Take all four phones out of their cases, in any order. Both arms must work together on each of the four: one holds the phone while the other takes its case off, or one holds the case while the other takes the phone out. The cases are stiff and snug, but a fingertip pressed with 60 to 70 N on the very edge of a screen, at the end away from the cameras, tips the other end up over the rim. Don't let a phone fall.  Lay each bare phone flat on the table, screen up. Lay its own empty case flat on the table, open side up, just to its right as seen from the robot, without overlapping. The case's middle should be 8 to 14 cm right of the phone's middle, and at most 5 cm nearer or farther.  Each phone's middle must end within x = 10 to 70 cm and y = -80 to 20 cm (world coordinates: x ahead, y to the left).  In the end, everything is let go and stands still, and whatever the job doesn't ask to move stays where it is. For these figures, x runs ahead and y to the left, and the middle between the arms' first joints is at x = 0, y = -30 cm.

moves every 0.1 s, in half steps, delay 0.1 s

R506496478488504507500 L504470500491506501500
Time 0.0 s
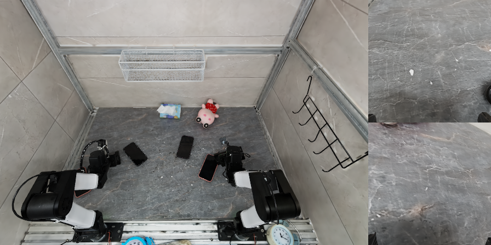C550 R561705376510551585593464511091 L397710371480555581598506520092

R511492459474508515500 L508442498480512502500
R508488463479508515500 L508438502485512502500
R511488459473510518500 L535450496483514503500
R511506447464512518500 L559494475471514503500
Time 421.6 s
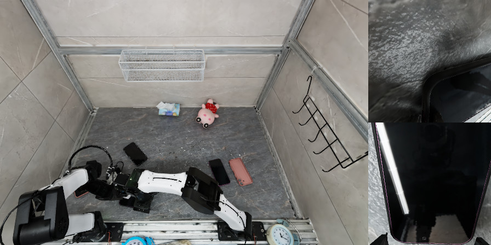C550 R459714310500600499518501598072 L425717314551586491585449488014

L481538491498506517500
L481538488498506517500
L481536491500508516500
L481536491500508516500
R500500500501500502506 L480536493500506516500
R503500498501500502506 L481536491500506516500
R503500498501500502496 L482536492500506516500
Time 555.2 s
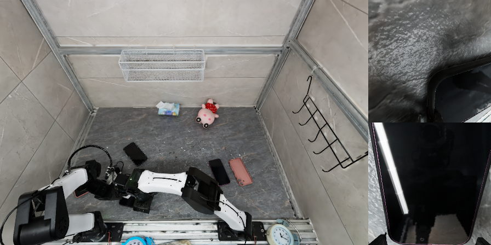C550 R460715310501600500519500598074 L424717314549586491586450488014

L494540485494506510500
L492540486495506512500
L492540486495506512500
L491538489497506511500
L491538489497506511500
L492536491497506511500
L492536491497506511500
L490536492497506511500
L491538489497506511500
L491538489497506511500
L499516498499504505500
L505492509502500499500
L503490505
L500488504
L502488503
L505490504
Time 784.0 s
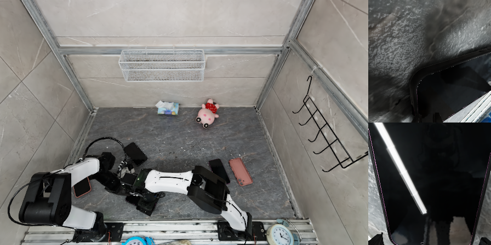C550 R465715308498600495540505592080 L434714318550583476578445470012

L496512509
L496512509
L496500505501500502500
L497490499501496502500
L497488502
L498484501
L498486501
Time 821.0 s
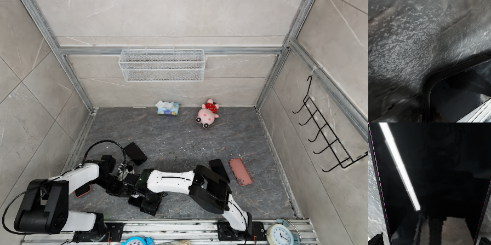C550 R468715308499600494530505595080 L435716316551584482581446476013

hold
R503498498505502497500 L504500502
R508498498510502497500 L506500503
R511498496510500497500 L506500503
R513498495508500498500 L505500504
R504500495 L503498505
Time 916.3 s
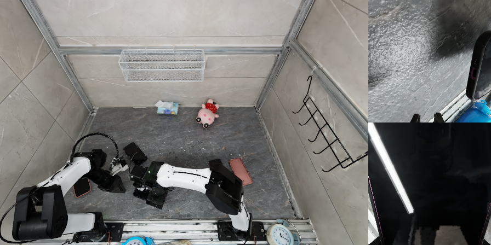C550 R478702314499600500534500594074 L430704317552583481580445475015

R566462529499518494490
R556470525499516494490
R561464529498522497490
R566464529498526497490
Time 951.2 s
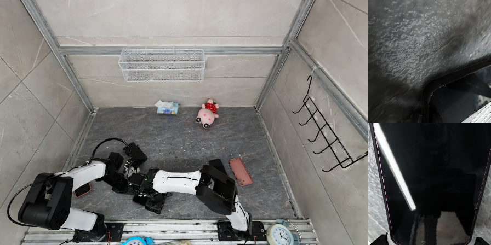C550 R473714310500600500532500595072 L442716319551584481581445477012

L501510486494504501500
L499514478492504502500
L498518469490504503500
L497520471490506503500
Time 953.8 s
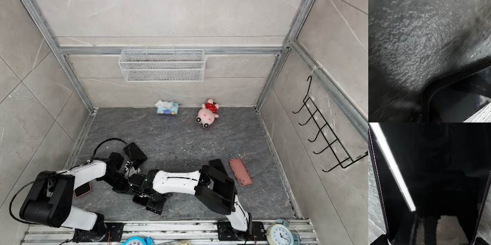C550 R474715309502600499532500595072 L442717319551583479581445478012

R504516500498500497500 L491548493507508512500
R508520498 L491548493507508512500
R506520499 L491546493507510512500
R508520498 L491546493507510512500
R506518499 L491546493507510512500
R506518499 L490546494507508512500
R506518499 L491546493507508512500
R506518499 L491546493507508512500
R508518498 L491546493507510512500
R506518499 L490546494507508512500
R506518499 L490548494508510514500
R506518499 L489550493508510514500
R508518498 L489554493508510514500
R508518498 L487556494509510516500
R506518499 L487556494509510516500
R506518499 L487556494509510516500
R508518498 L487556494509510516500
R508518498 L487554494509510516500
R508518498 L487554494509510516500
R506518499 L487554494509510516500
R506518499 L487554494509510516500
R506518499 L489554493509510516500
R506518499 L489554493509510516495
R506518499 L489554493509510516495
R508518498 L483554491508510518500
R506518499 L483554491507510517500
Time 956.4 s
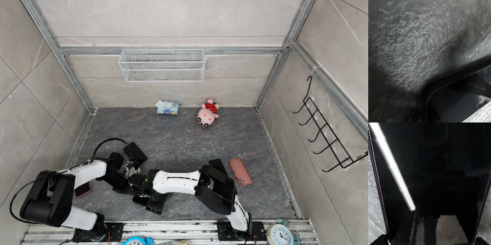C550 R474715309502600499532500595072 L442717319552583479580444477011

R506518499 L484552493509510516500
R508518498 L484550493507508517500
R508518498 L484550493507508517500
R506518499 L484550493507508517500
R506518499 L484550493507508517500
R506518499 L484550493507508517500
R508518498 L484550493507508517500
R508518498 L484552493507508517500
R506518499 L484550493507508517500
R506518499 L486552492506508515500
R506518499 L484550493507508517500
R506518499 L484550493507508517495
R506518499 L484550493507508517504
R506518499 L486552492506508515500
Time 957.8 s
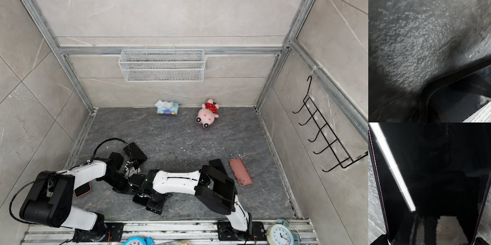C550 R474715309502600499532500595072 L442717319552583480580445477010

R508518498 L484550493506508515500
R506518499 L484550493507508517500
R506518499 L484550493507508517500
R506518499 L484550493507508517500
R506518499 L484550493507508517500
R508518498 L484550493507508517500
R506518499 L486550492506508515500
R506518499 L486550492506508515500
R506518499 L484550493507508517500
R508518498 L484550493507508517500
R506518499 L484550493507508517490
R508520498 L484550493506508515491
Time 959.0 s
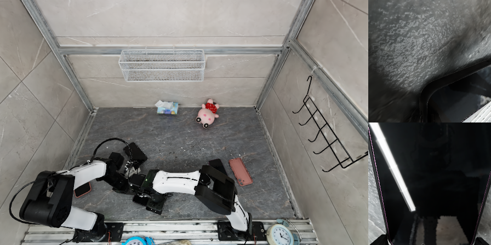C550 R474715309502600499532500595072 L442717319552583480580445477010

R506518499 L486550492506508515491
R508518498 L484550493507508517492
R506518499 L484550493507508517492
R506518499 L484550493507508517492
R506518499 L484550493507508517492
R506520499 L484550493506508515492
R508520498 L486550492506508515492
R508520498 L486550492506508515492
R508518498 L484550493507508517493
R506518499 L484550493507508517493
R508520498 L484550493507508517493
R508520498 L486550492506508515493
R508520498 L486550492506508515493
R506520499 L486550492506508515493
R506518499 L486550492506508515493
R506518499 L484550493506508515493
R506520499 L486550492506508515493
R506520499 L486552492506508515493
R506520499 L486552492506508515494
R506518499 L486550492506508515494
R506518499 L486552492506508515494
R506520499 L486552492506508515494
R506520499 L486552492506508515494
R506518499 L486552492506508515494
R506518499 L486552492506508515494
R508520498 L486552492506508515494
R506520499 L486552492506508515494
R506520499 L486552492506508515494
R508520498 L486552492506508515495
R506520499 L486552492506508515495
R508520498 L486552492506508515495
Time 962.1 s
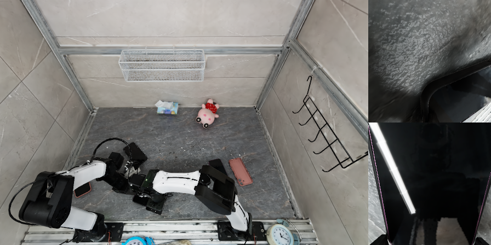C550 R474715309502600499532500595072 L442717319551584480580445476006

R506520499 L486552492506508515495
R506520499 L486552492506508515495
R506520499 L486552492506508515495
R506520499 L486552492506508515495
R506520499 L486552492506508515495
R506520499 L486552492506508515495
R506520499 L486552492506508515496
R506520499 L486552492506508515496
R506520499 L486552492506508515496
R506520499 L486552492506508515496
R506520499 L486552492506508515504
R508520498 L486552492506508515500
R506520499 L488552491506508515500
R506520499 L488552491506508515500
R506520499 L488552491506508515500
R506520499 L488552491506508515500
R506520499 L488552491506508515500
R506520499 L488552491506508515500
R506520499 L488552491506508515500
R506520499 L488552491506508515500
R506520499 L488552491506508515500
R506520499 L488552491506508515500
R506520499 L488552491506508515500
R511524498498502492500 L488552491505508513500
R514530496497502490500 L488552491506508515500
R514532496497500490500 L488552491506508515500
R518538494496500489500 L488552491506508515500
R522542494495500487500 L488552491506508515500
R522544494495500487500 L488552491506508515500
R522544494495502487500 L488552491506508515500
R522544494496502486500 L488552491505508513500
R522544494495500487500 L488552491506508515500
R522544494495500487500 L488552491506508515500
R522544494495500487500 L488552491505508513500
R522544494495502487500 L488552491506508515500
R522544494495502487500 L488552491506508515500
R522544494495500487500 L488552491505508513500
R522544494495500487500 L488552491505508513490
R522544494495500487500 L488552491506508515496
R522544494495502487500 L488552491506508515496
R522544494495502487500 L488552491505508513497
R522544494495500487500 L488552491505508513497
R522544494495500487500 L488552491505508513497
R522544494495500487500 L488552491505508513497
R522544494495502487500 L488552491504508514497
R522544494496502486500 L488552491504508514497
R522544494495500487500 L488552491504508514497
R522544494495500487500 L488552491505508513497
R522544494495500487500 L488552491505508513498
R522544494495502487500 L488552491505508513498
R522544494495500487495 L488552491505508513498
R522544494495500487495 L488552491504508514498
R522544494496500486495 L488552491504508514498
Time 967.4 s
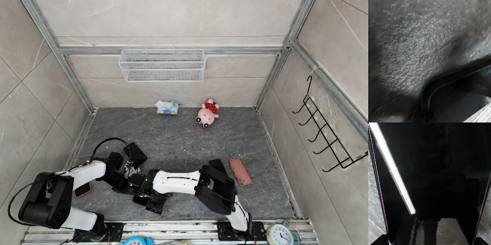C550 R474715309502600499532500595071 L442716319551584481580446476004

R522544494496502486495 L488552491505508513498
R522544494495502487495 L488552491505508513498
R522544494495500487508 L488552491505508513498
R522544494495500487500 L488552491505508513498
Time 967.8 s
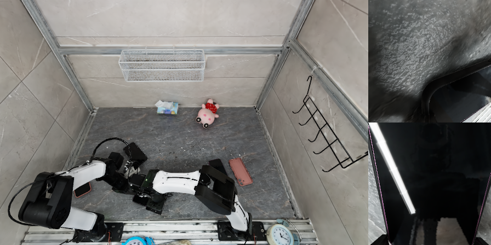C550 R474715309502600499532500595071 L442716319551584481580446476004

R522544494495500487500 L488552491505508513498
R522544494496502486500 L488552491505508513498
R522544494496500486500 L488554491505508513498
R522544494495500487500 L488554491504508514498
R522544494495500487500 L488554491504508514498
R522544494495500487500 L488552491505508513498
R522544494496502486500 L488552491505508513498
R522544494496502486500 L488552491505508513498
R524544493495500487500 L488554491505508513498
R522544494495500487500 L488554491505508513498
R524544493495500487500 L488554491505508513498
R522544494496500486500 L488552491505508513498
R522544494496500486500 L488554491505508513498
R522544494495502487500 L488554491505508513498
R522544494495502487500 L488552491505508513498
R522544494495500487500 L488552491505508513498
R522544494495500487500 L488554491505508513498
R522544494495500487500 L488554491505508513498
R522544494495500487500 L488554491505508513498
R524544493496500486500 L500500500500500500498
R522544494496502486500
R522544494495500487500 L499502498
R522544494495500487500 L498504497
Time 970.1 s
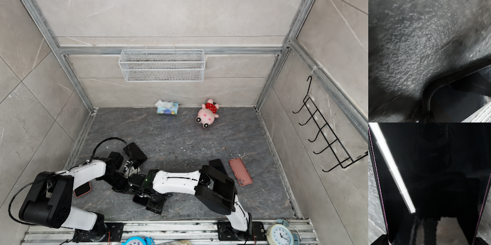C550 R474715309502600499532500595071 L441716320551584480581446476002

R522544494495500487500 L498502497
R522544494496500486500 L498502497
R522544494496500486500 L498502497
R522544494495500487500
R522544494495500487500
R522544494495500487500 L499504498
R522544494496500486500
R522544494496500486500
R522544494495500487500
R522544494495500487500
R522544494495500487500
R522544494496500486500 L499504498
R522544494496500486500
R522544494495500487500 L499504498
R522544494495500487500
R522544494495500487500 L499504498
R522544494496500486500
R522544494496500486500 L499504498
R522544494496500486500 L499504498
R522544494495500487500 L499504498
R522544494495500487500 L499504498
R522544494495500487500 L499504498
R522544494496500486500
R522544494496500486500 L499504498
R522544494495500487500
R522544494495500487500 L499504498
R522544494495500487500 L499504498
R522544494496500486500 L499504498
R522544494496500486500 L499504498
R522544494495500487500 L499504498
R522544494495500487500 L499504498
R522544494495500487500 L499504498
R522544494496500486500 L499504498
R522544494496500486500 L499504498
R522544494496500486500 L499504498
R522544494495500487500 L499504498500500500514
R522544494495500487500 L499504498500500500512
R522544494495500487500 L499504498500502500509
R522544494496500486500 L498504497
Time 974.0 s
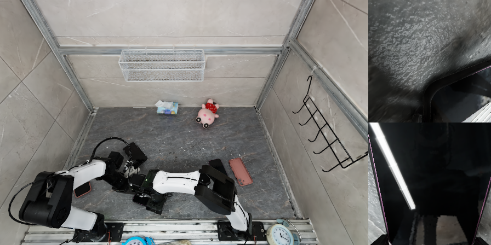C550 R474715309502600499532500595071 L441716320551584480581446476013

R522544494495500487500 L497502495
R522542494495500487500 L500502496
R522542494495500487500 L498488497503502510500
R522542494495500487500 L496476498508500518500
R522542494496500486500 L487464498511498526500
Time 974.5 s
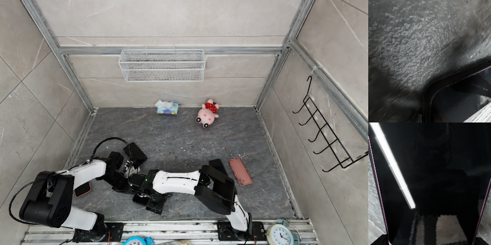C550 R474715309502600499532500595071 L442716319549585480581447475013

R522544494495500487500 L474458503512496532500
R522544494496500486500 L471472506488454535500
R522544494496500486500 L475488501464414533500
R522544494495500487500 L479498496448380530540
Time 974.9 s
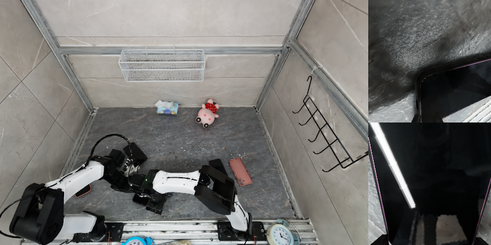C550 R474715309502600499532500595071 L441711320542590485587456480013

R522542494495500487500 L486498499443364529540
R522542494495500487500 L487498501440356528540
R522542494496500486500 L498494504440350524540
R519544493497498488500 L507492508442346520531
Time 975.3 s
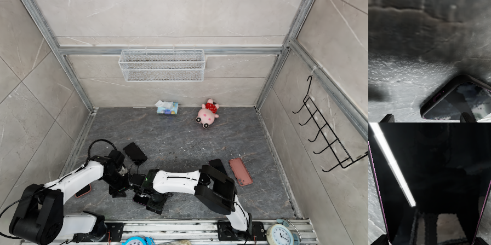C550 R475715309502600498534501594071 L438711318536592484585475546070

R519542493497496488500 L514490508445346516512
R519542493497496488500 L510496506460388514500
R519542493497496488500 L511500503476428510500
R519542493497496488500 L513504499488462507500
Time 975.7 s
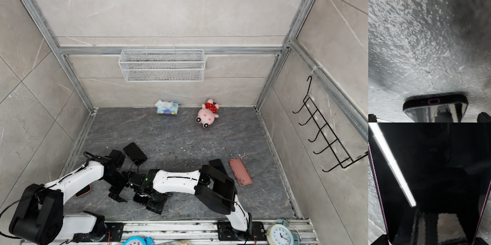C550 R475715309502600498534501594071 L440711319539591486542497591091

R519542493497496488500 L512506497494478506500
R519542493497496488500 L512510493496486505500
R519542493497496488500 L507512491498490504500
R519542493497496488500 L502510492498492504500
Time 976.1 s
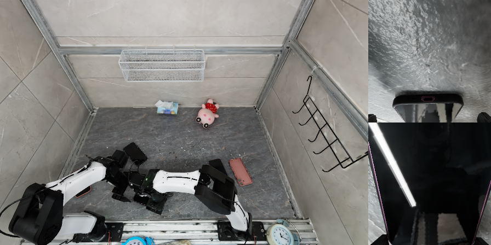C550 R475715309502600498534501594071 L443711320539591487533499594091

R519542493497496488500 L497506495498492504500
R519542493497496488500 L496504498498494504500
R519542493497496488500 L495504496498496504500
R519542493497496488500 L495504496
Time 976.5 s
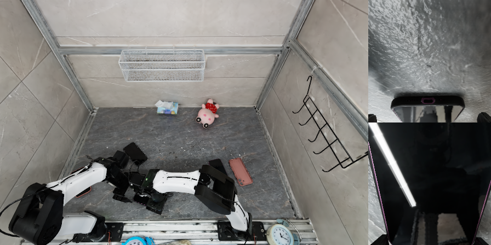C550 R475715309502600498534501594071 L444712319539591487531500595091

R519542493497496488500 L495504496
R519542493497496488500 L495504496
R519542493497496488500 L495502496
R519542493497496488500 L496502498
